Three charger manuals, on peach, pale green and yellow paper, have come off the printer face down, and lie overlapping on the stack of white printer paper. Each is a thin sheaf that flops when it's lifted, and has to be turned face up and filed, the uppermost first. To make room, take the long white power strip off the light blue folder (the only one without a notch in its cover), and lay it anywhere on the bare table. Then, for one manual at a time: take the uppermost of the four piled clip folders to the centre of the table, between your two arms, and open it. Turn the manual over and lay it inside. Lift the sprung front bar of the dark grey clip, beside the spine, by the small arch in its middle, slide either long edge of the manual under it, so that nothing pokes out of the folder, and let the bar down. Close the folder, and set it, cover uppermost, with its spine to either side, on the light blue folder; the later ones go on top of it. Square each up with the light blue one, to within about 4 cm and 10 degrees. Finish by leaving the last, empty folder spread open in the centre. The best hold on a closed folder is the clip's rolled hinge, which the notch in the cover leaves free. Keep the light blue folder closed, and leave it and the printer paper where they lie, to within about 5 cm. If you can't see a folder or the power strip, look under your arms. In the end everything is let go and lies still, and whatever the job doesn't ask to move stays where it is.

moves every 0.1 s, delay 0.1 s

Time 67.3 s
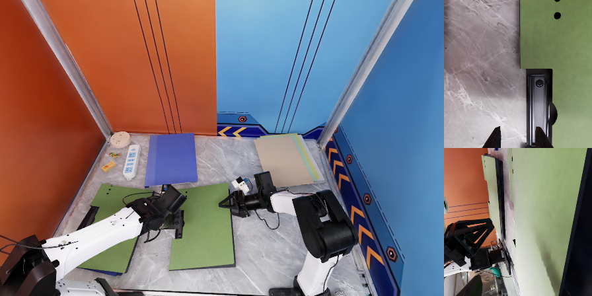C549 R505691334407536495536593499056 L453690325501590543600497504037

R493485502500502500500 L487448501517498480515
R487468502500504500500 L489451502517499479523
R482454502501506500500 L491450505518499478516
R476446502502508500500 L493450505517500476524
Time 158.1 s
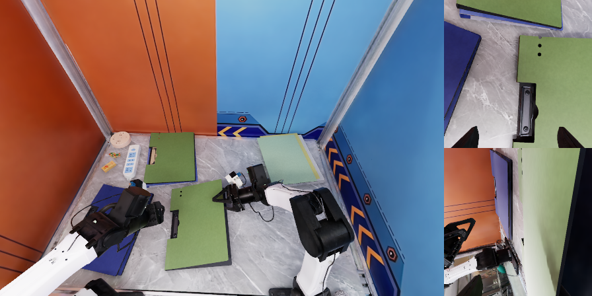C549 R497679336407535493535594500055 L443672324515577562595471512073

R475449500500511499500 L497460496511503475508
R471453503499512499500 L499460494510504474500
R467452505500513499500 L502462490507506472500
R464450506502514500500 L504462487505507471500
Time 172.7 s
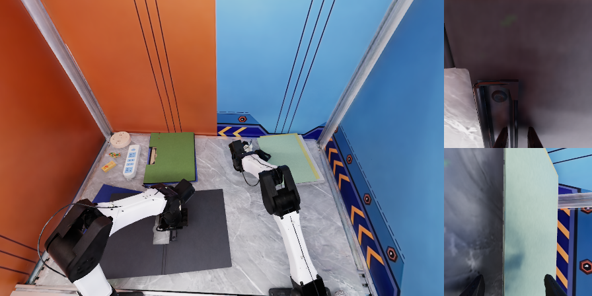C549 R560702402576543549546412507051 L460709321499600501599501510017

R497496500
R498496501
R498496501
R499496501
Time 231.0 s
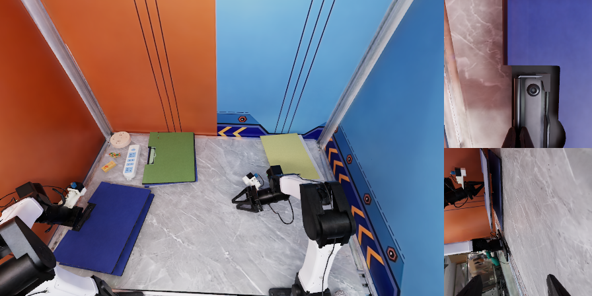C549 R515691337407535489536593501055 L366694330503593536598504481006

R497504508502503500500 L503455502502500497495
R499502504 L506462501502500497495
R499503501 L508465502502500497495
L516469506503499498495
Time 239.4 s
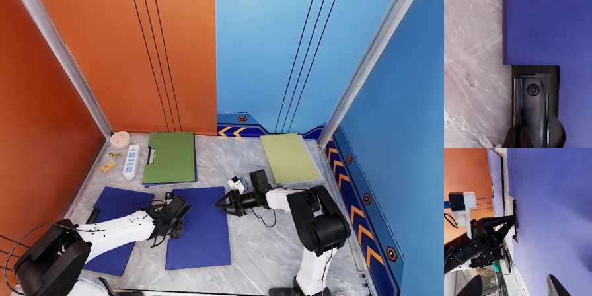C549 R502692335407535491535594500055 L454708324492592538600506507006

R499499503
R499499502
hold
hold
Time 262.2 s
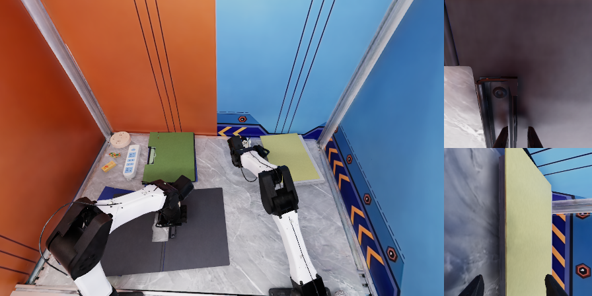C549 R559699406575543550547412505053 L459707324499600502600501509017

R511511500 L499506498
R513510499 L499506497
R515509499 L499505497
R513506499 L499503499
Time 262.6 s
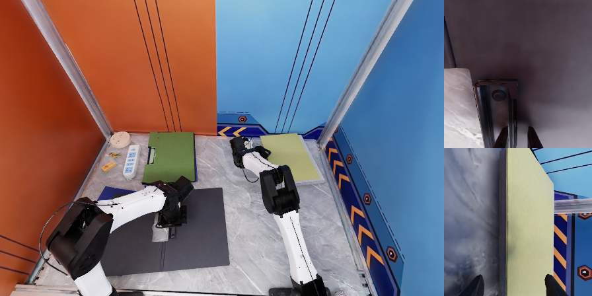C549 R561701406575543550546412507053 L458708323499600502600501509017

R509503500
R506501499
R504501499
R504502498
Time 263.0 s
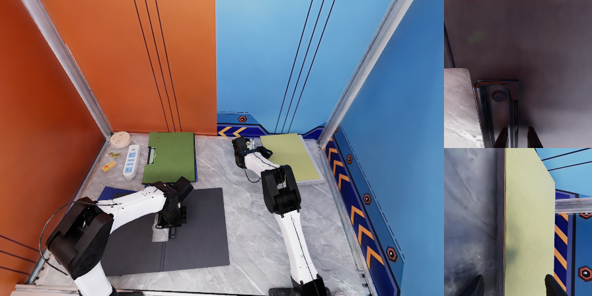C549 R562701407575543550546412506053 L458709323499600502600501508017

R505503498
R505503498
R504502499
R502501500
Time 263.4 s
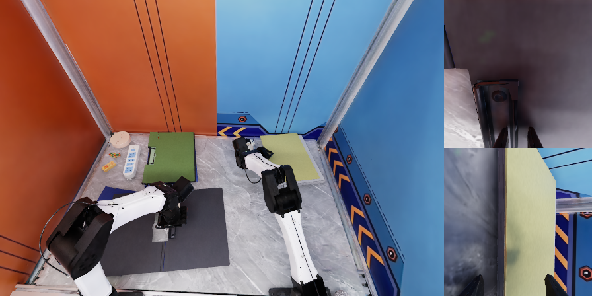C549 R563702406575543549547412507053 L458709323499600502600501508017

hold
hold
hold
R499500500500500500495 L501501499500500500495
R500500500500500500495 L501501499500500500495
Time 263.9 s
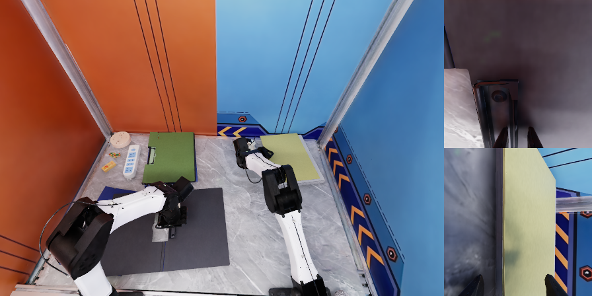C549 R564702406575543549547412506051 L458709323499600502600501508015

R500500500500500500490 L500500499500500500493
R500500500500500499490 L499500499500500500494
R499500500500500500490 L499500499500500500495
R500500500500500500490 L500501499499500500495
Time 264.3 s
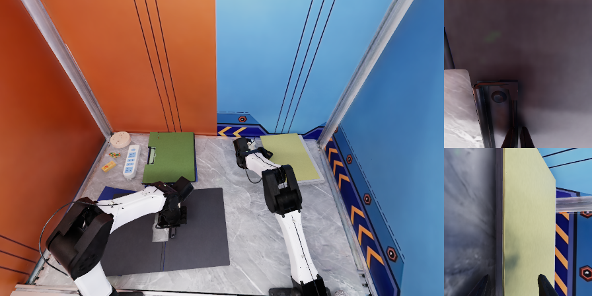C549 R564702406575543549547412506038 L458709324499600502600501508004

R500500500500500500490
R500500500500500500490
R500500500500500500490
R500500500500500500490 L500500499499500500505
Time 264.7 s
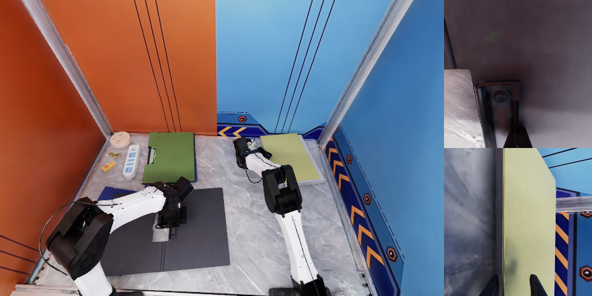C549 R564702406575543549547412506023 L458709324499600502600501508004

R500500500500500499490
R500500500500500499490
R500500500500500500492
R500500500500500500494
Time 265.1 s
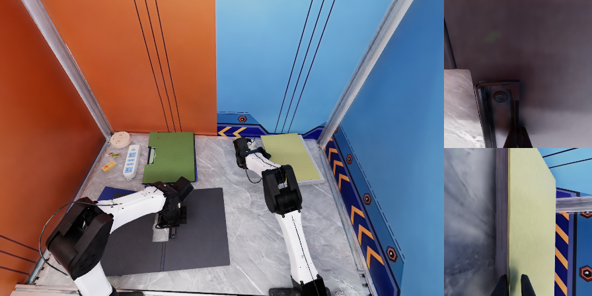C549 R564702406575543549547412506009 L458709324499600502600501508004

R500500500500500500495
R500500500500500500495
R500500499500500500495
hold
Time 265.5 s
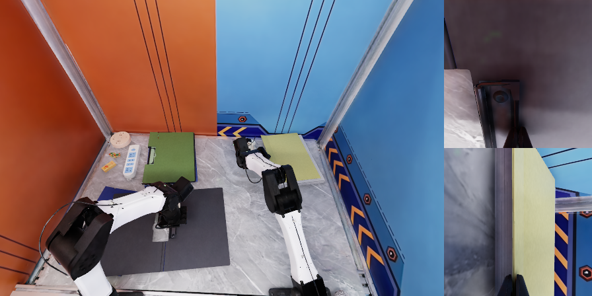C549 R564701406576543549547412505004 L458709324499600502600501508004

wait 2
R499499499499500500505
R499496499
R499494499
R500494500
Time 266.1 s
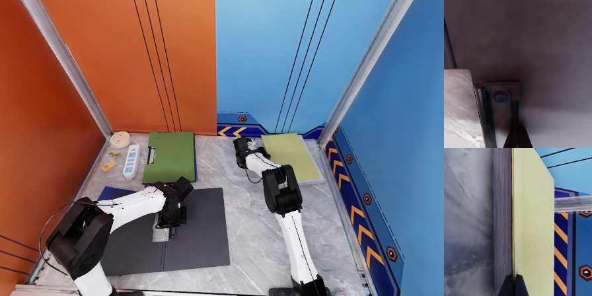C549 R564701406576543549547412505004 L458709324499600502600501508004

R500495500
R499496500
R499496500
R499496500
R499496501
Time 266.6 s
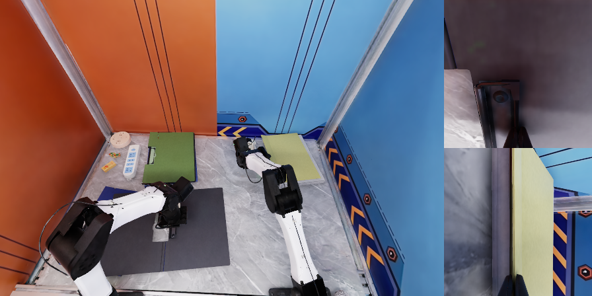C549 R564701406576543549546412506003 L458709324499600502600501508004

R499496501
R499497501
hold
hold
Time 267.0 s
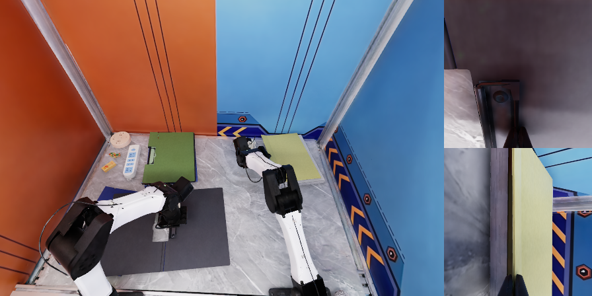C549 R564700406576543549546412507003 L458709324499600502600501508004

hold
hold
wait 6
R498476501500500503500
R495453500499500506500
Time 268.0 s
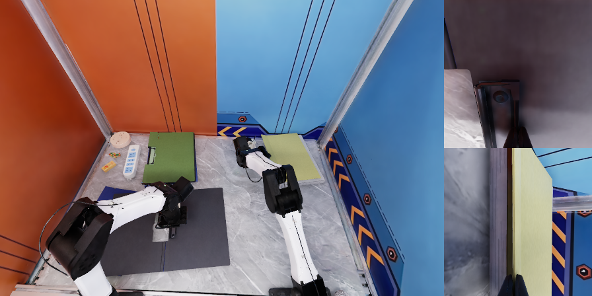C549 R564699406576544549547412507003 L458709324499600502600501508004

R492433497500499509500
R490423492500499511500
R486427483500497511500
R483436477499496511500
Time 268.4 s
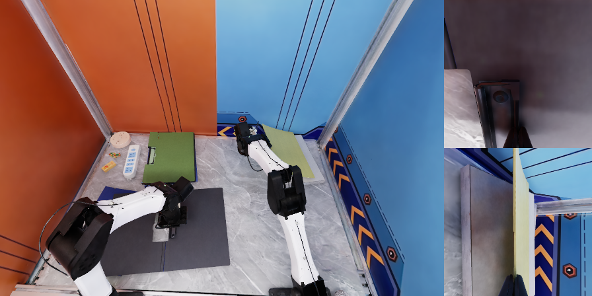C549 R561675407570549552556417503002 L458709324499600502600501508004

R478448468498494511500
R472453465498493511500
R473458462498494512500
R476460461499495514500
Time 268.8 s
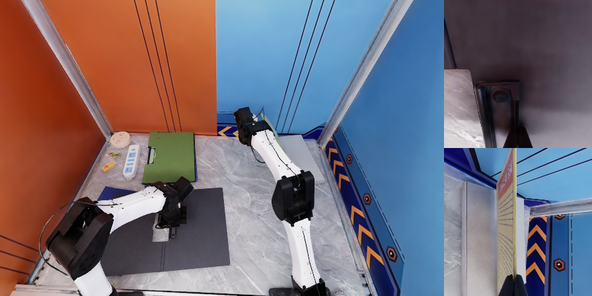C549 R554656398560557557566425506002 L458709324499600502600501508004

R483467458497498517500
R489472456495500519500
R493480454493502522500
R495488452491503524500
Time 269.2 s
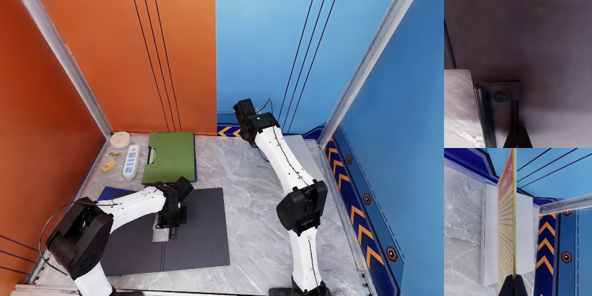C549 R549644387547567558579439508002 L458709324499600502600501508004

R496495450489503525500
R497499451488503526500
R497505451487503526500
R499510451487503526500
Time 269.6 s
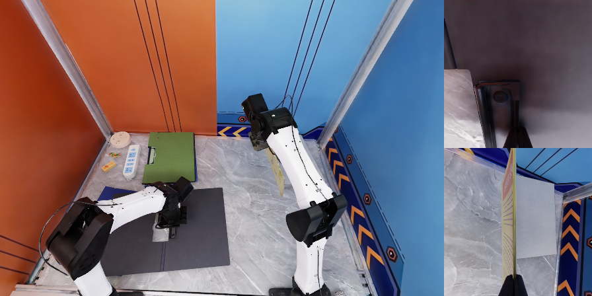C549 R547638371527581553592462510002 L458709324499600502600501508004

R498514453487502526500
R495514455489501527500
R491512460490501528500
R486512465492500528500
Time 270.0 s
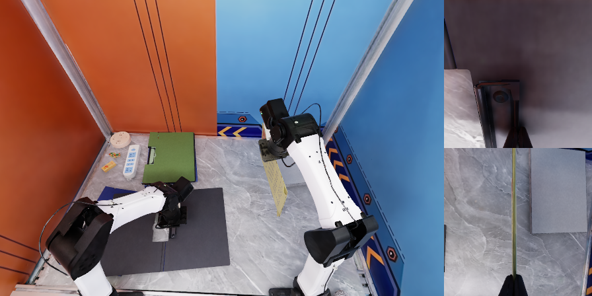C549 R548639355507590543599488510002 L458709324499600502600501508004

R478511471493500529500 L500499500501500492500
R473512473493499529500 L500497500502500484500
R466510477494499530500 L501495499502500477500
R462509479494499532500 L501494499503500474500
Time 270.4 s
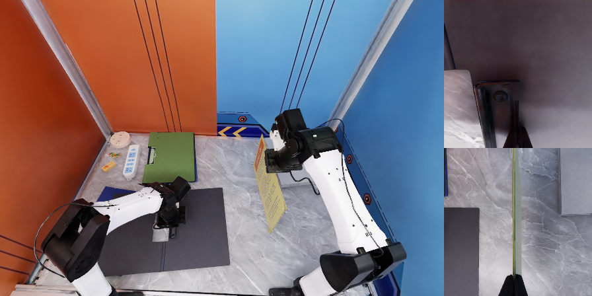C549 R543640344483591539599514509002 L458708324510599503599490508004

R458508482495500532500 L502494499502501473500
R456506484495500533500 L501494499503501473500
R455506486496500533500 L501493498503501473500
R455506488496499533500 L501493498503500473500
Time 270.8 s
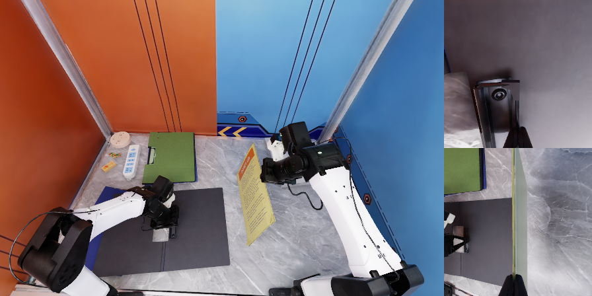C549 R534643336459584536590542506002 L458707324537593504593463507004

R455508489497499533500 L501495499503500481500
R455508491497498533500 L501496498502500489500
R457510492498498533500 L501498499501500495500
R459510495498498533500 L500498498
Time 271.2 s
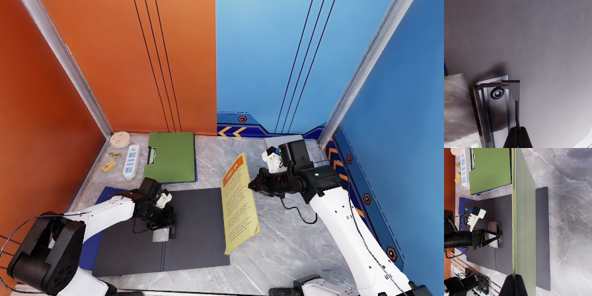C549 R524648331437570533575566502002 L458706324550586505586450507004

R461511496499497533500 L500499498
R463511497500497534500 L500499498
R464510497500497534500 L500499498
R465508496501497534500 L500499498
